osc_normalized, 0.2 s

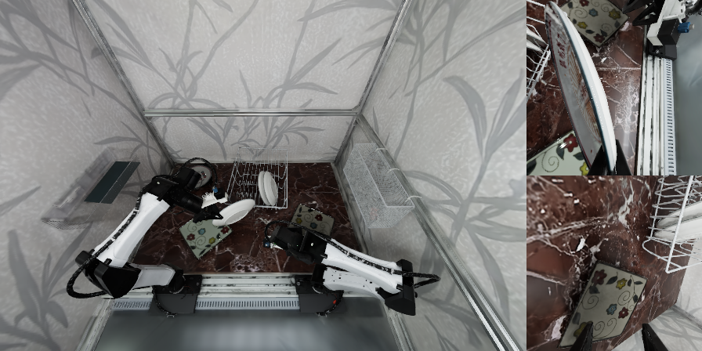R 155 -177 174, 59 6 -81, 81 5 59, 40. L 189 103 279, -7 -69 -72, -97 -13 22, 4. Camera -127 -72 905, 64 1 -77, 0 -100 -1

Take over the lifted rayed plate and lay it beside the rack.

[0.037, 0.070, 0.067, 0.075, 0.099, 0.173, 0.14, -0.027, 0.004, -0.114, 0.009, -0.171, -0.151, 1.00]
